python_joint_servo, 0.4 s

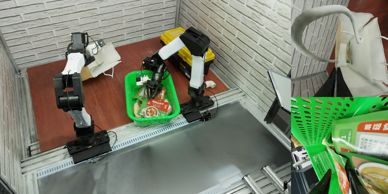R joints 34 94 46 -50 -45 -8, 121 -82 59, -47 54 -70, 42 -56 -72, 39. L joints -18 71 62 -25 2 60, 366 176 257, 76 -28 -58, -64 -31 -70, 2. Camera -738 326 1025, 64 -28 -71, -40 -92 0
right.servo_j([0.596, 1.644, 0.809, -0.873, -0.782, -0.139])
right.gripper.move(0.039)
left.servo_j([-0.317, 1.247, 1.081, -0.443, 0.031, 1.052])
left.gripper.move(0.002)

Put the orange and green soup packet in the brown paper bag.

right.servo_j([0.661, 1.604, 0.789, -0.797, -0.789, -0.030])
right.gripper.move(0.000)
left.gripper.move(0.000)
